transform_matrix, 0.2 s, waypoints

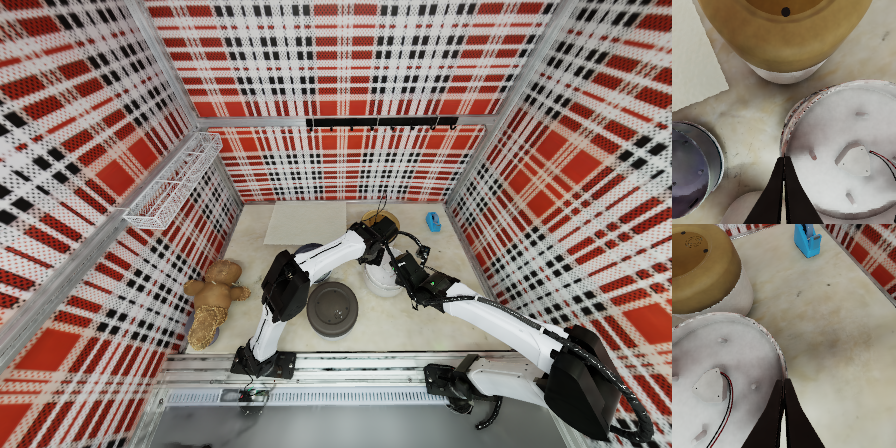R 296 -174 122, 64 -20 -74, -32 -95 -2, 4. L 352 -22 123, 34 -10 -93, -31 -95 -1, 3. Camera -49 62 796, 64 6 -77, 8 -100 -1
right matrix: 0.699 -0.324 0.638 0.296 -0.254 -0.946 -0.202 -0.174 0.669 -0.021 -0.743 0.122; gripper: 0.004
left matrix: 0.889 -0.307 0.339 0.352 -0.289 -0.952 -0.104 -0.022 0.355 -0.006 -0.935 0.123; gripper: 0.003

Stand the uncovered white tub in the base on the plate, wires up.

right matrix: 0.694 -0.321 0.645 0.297 -0.251 -0.947 -0.201 -0.173 0.675 -0.023 -0.737 0.140; gripper: 0.000
left matrix: 0.885 -0.307 0.351 0.351 -0.284 -0.952 -0.115 -0.021 0.369 0.002 -0.929 0.139; gripper: 0.000
